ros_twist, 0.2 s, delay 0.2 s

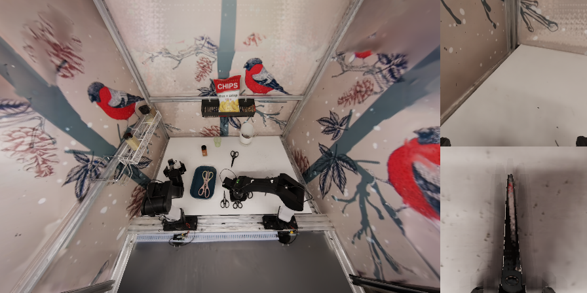R 139 -53 15, -1 -1 -100, 5 -100 1, 38. L 354 396 117, 88 43 -20, 43 -90 -3, 86. Camera -120 59 894, 64 0 -77, -1 -100 -1

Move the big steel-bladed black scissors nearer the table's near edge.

right_twist: {linear: {x: 0.094, y: -0.089, z: 0.142}, angular: {x: 0.06, y: -0.02, z: -0.44}}
right_gripper: {position: 0.038}
left_twist: {linear: {x: 0.000, y: 0.000, z: 0.000}, angular: {x: 0.00, y: 0.00, z: 0.00}}
left_gripper: {position: 0.086}
